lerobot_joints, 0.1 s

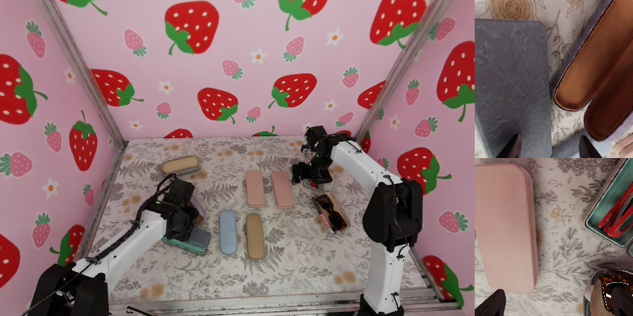R joints 11 122 107 -67 -3 9, 436 -217 98, 13 8 -99, 3 -100 -8, 89. L joints -20 83 53 -41 -1 -87, 288 209 78, 31 -9 -95, 88 -36 32, 49. Camera -43 74 805, 65 -4 -76, -4 -100 2
{"right_j1.pos": 11.2, "right_j2.pos": 122.1, "right_j3.pos": 107.2, "right_j4.pos": -67.1, "right_j5.pos": -2.5, "right_j6.pos": 8.7, "right_grip.pos": 92, "left_j1.pos": -19.6, "left_j2.pos": 82.6, "left_j3.pos": 52.7, "left_j4.pos": -40.6, "left_j5.pos": -1.4, "left_j6.pos": -86.9, "left_grip.pos": 51}

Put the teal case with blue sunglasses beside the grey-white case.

{"right_j1.pos": 6.5, "right_j2.pos": 114.7, "right_j3.pos": 98.3, "right_j4.pos": -64.7, "right_j5.pos": -8.5, "right_j6.pos": 0.0, "right_grip.pos": 93, "left_j1.pos": -23.9, "left_j2.pos": 88.5, "left_j3.pos": 58.4, "left_j4.pos": -51.2, "left_j5.pos": -6.7, "left_j6.pos": -91.6, "left_grip.pos": 63}
